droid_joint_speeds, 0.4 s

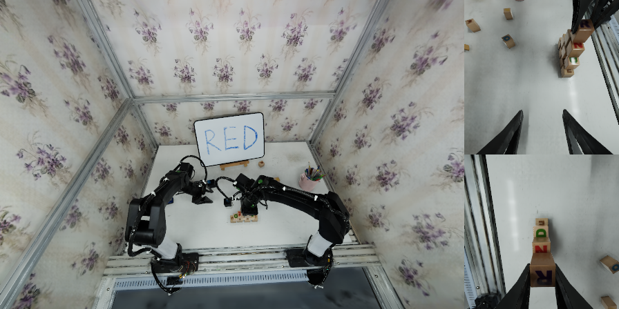R joints 51 98 76 -59 -9 -37, 188 -14 118, 0 24 -97, 100 0 0, 29. L joints -9 92 60 -52 45 79, 268 148 117, -1 -70 -71, -100 0 1, 52. Camera -141 53 910, 66 -2 -76, -4 -100 0

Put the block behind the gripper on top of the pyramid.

[0.00, -0.01, 0.00, 0.00, 0.00, 0.00, 0.24, 0.00, 0.00, 0.00, 0.00, 0.00, 0.00, 0.44]
